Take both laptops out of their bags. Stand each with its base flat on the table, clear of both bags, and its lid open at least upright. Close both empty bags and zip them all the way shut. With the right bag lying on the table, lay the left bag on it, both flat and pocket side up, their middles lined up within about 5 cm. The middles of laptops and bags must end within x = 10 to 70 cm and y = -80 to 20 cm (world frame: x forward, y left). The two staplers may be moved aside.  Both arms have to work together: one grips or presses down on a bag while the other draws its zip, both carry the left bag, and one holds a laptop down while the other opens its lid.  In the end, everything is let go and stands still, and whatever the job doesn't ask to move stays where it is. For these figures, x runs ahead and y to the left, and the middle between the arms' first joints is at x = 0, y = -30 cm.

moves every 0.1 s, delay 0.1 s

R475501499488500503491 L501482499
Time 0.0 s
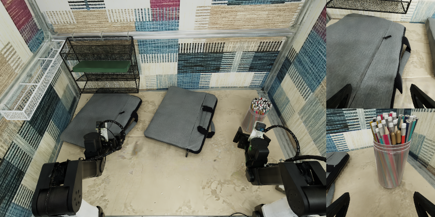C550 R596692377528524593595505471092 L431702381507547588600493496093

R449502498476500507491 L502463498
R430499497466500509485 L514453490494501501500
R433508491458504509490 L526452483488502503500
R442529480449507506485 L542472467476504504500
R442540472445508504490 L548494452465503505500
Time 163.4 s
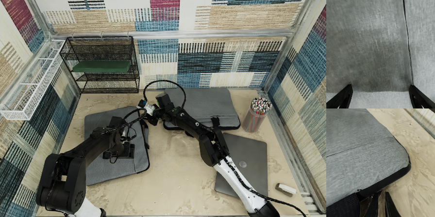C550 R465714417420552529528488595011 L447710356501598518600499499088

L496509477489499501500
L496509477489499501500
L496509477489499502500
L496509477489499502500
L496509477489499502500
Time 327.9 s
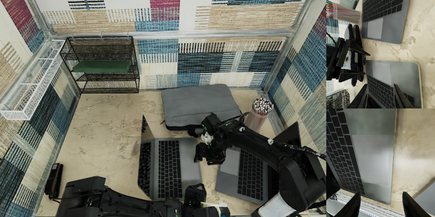C550 R536703342466594495594534498060 L531691311542559569492578438040

R494529511504499503500
R494525510503499502500
R494519508
R494518507
R491514504
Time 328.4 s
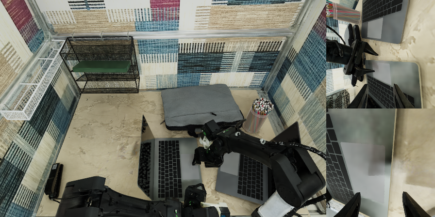C550 R535711345464593499593536500060 L531691311542559569492578438040

R488511502
R485507501
R482505499
R481504498
R481503499
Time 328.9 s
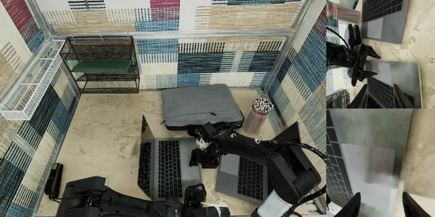C550 R531714343463593498593537502060 L531691311542559569492578438040

R481502499
R481502500
R477501498
R474501496
R471500495498500505500
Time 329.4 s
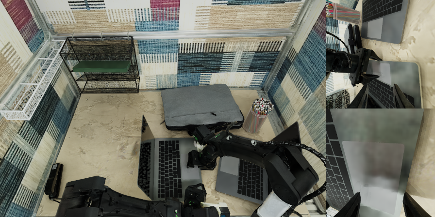C550 R529714343469595501595531500061 L531691311542559569492578438040

R469500494497499506500
R469500494497498508500
R469499494496497509500
R478496494496497510500
R487494494496497510500
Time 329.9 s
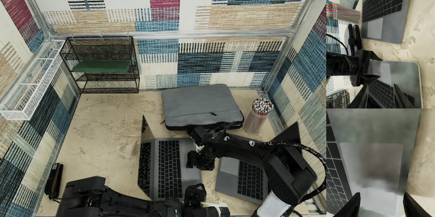C550 R529714343473596503596527498061 L531691311542559569492578438040

R490477494496497510500
R493461494496497510500
R495443495497497508500
R498433499499498505500
R504433498
R509438494496499499500
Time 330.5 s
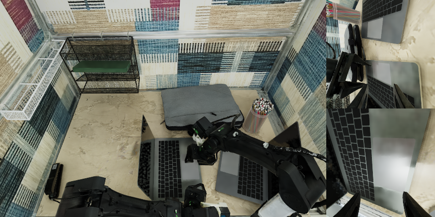C550 R526694343462592502592538501061 L531691311542559569492578438040

R510461491495499498500
R509481490495499497500
R509497490495499497500
R506499494496500498500
R503498498
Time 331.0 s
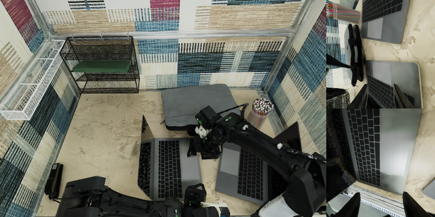C550 R528685342463593499593537501061 L531691311542559569492578438040

R501497499
R500497500
R499497501
R499497502
R499499502
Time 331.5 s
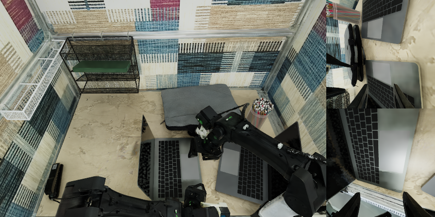C550 R528685341464593498593536500061 L531691311542559569492578438040

hold
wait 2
R504515504
R509528508
R511536509
R510543508
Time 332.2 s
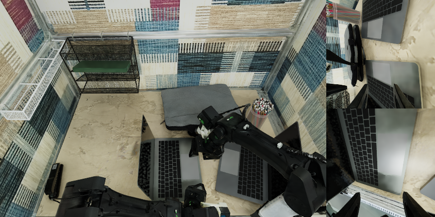C550 R531689342464593498593536499061 L531691311542559569492578438040

R506545510
R503538509
R501536508
R498531506502498501500
R498531504
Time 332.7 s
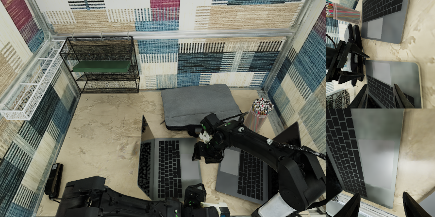C550 R534702345464593498593536499061 L531691311542559569492578438040

R498529502
R498525502
R498521501
R499519500
R499518499
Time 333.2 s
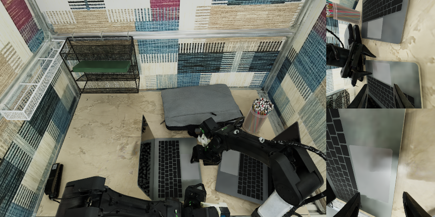C550 R533709346464593498593536501061 L531691311542559569492578438040

R500517498
R500517497
R500518496
R500517496
R500515496
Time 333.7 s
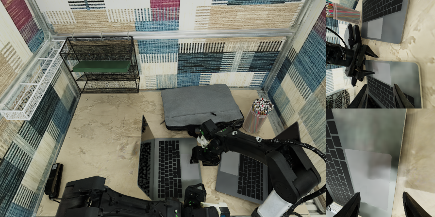C550 R533712346463593499593537501061 L531691311542559569492578438040

R500512496
R500510495
R501510494
R501510494
R502509495
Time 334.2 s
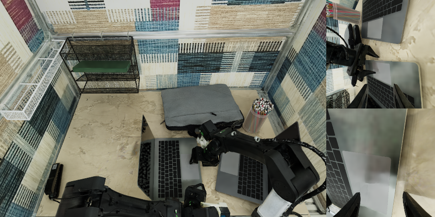C550 R533714346463593499593537501061 L531691311542559569492578438040

R501505497
hold
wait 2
R496501500
R493501500
R490501499
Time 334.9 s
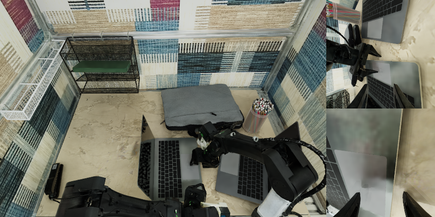C550 R533715346464593498593536500061 L531691311542559569492578438040

R487501497
R486502496
R486502495
R487502495
R486502493
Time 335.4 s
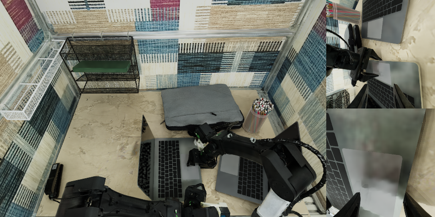C550 R529715345464593499593536500061 L531691311542559569492578438040

R482501492
R479501490
R476501488498498503500
R475500488497498504500
R474500488497498505500
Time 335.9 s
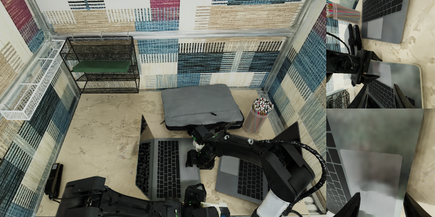C550 R528716344469595502595531499061 L531691311542559569492578438040

R474500489497498506500
R476500490497497506500
R479500491497497506500
R489497493497496506500
R498495493497496506500
